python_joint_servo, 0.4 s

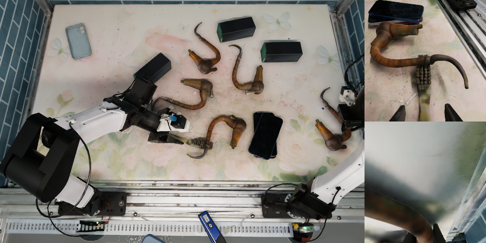R joints -32 115 75 -61 13 -29, 243 -502 15, -29 -9 -95, -2 -99 10, 19. L joints -29 95 44 -18 52 64, 202 38 66, -19 -79 -58, -97 25 -1, 45. Camera -30 22 843, 34 2 -94, 1 -100 -1
right.servo_j([-0.562, 2.008, 1.312, -1.069, 0.235, -0.503])
right.gripper.move(0.019)
left.servo_j([-0.508, 1.659, 0.767, -0.307, 0.908, 1.126])
left.gripper.move(0.045)

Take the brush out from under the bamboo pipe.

right.gripper.move(0.000)
left.servo_j([-0.508, 1.817, 0.703, -0.098, 0.894, 1.118])
left.gripper.move(0.044)
